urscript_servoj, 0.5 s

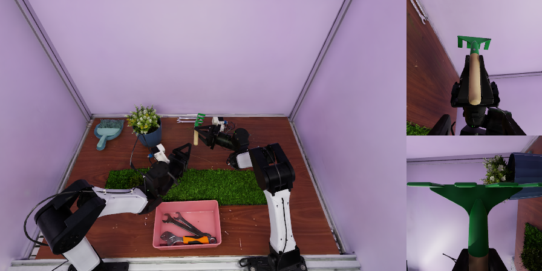R joints 13 131 71 75 -54 104, 483 -41 188, 35 93 13, 1 13 -99, 17. L joints -44 100 42 55 -15 -83, 375 0 195, 87 -48 -6, -2 -15 99, 52. Camera -108 -41 859, 64 -3 -76, -3 -100 1
servoj([0.2346, 2.2842, 1.2363, 1.3130, -0.9411, 1.8232]) # right
rq_move(209) # right
servoj([-0.7747, 1.7383, 0.7331, 0.9526, -0.2656, -1.4445]) # left
rq_move(112) # left

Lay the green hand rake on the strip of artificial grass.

servoj([0.2346, 2.2853, 1.2377, 1.3116, -0.9485, 1.8232]) # right
rq_move(255) # right
servoj([-0.7626, 1.8362, 0.8530, 0.9307, -0.2513, -1.4448]) # left
rq_move(116) # left
